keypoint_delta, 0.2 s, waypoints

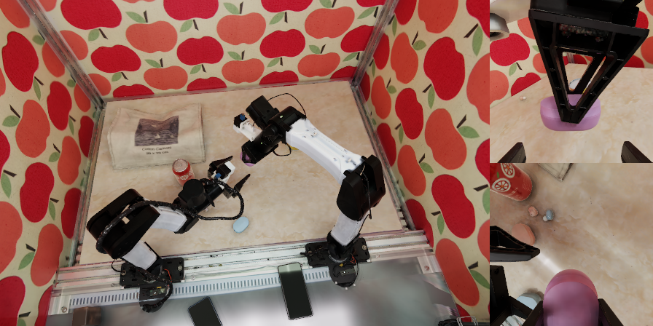R 2 800 460, -42 90 7, 67 26 69, 41. L -36 823 427, 72 3 69, 68 18 -71, 77. Camera 977, -2 88 48, 100 2 0

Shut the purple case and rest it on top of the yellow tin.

R525498528515508514505500494 L489498493505500494499500502
